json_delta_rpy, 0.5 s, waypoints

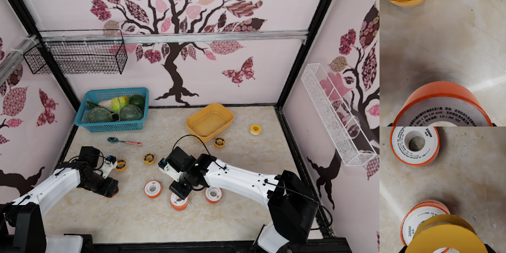R 214 -19 118, 22 31 -93, 82 -57 0, 57. L 238 279 57, 19 -11 -98, -33 -94 4, 67. Camera -131 -61 875, 64 0 -76, -2 -100 -2

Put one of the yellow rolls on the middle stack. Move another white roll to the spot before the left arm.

{"right": {"position": {"x": -26.5, "y": -5.4, "z": -7.2}, "rotation": {"roll": -0.1, "pitch": 0.0, "yaw": 0.5}, "grip": 0.53}, "left": {"position": {"x": 6.6, "y": 9.1, "z": -3.9}, "rotation": {"roll": 1.4, "pitch": -2.3, "yaw": 5.3}, "grip": 0.70}}
